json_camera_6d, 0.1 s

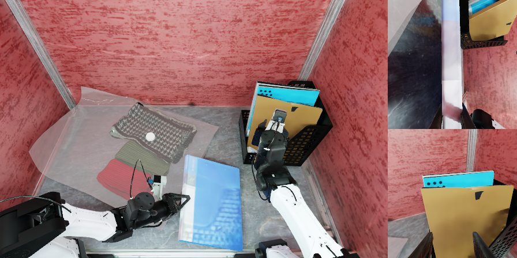R 266 -14 763, 37 -63 68, 93 29 -24, 44. L -29 248 793, 82 -16 55, 38 -57 -73, 20. Camera 872, 1 -64 -77
{"right": {"position": [0.266, -0.014, 0.763], "rotation": [0.046, -0.718, -0.694, 0.928, 0.287, -0.236], "gripper": 0.044}, "left": {"position": [-0.029, 0.248, 0.793], "rotation": [-0.431, -0.804, 0.410, 0.377, -0.573, -0.727], "gripper": 0.020}}

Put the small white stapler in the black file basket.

{"right": {"position": [0.266, -0.014, 0.763], "rotation": [0.046, -0.720, -0.692, 0.928, 0.287, -0.237], "gripper": 0.045}, "left": {"position": [0.004, 0.238, 0.794], "rotation": [-0.461, -0.788, 0.408, 0.315, -0.575, -0.755], "gripper": 0.008}}
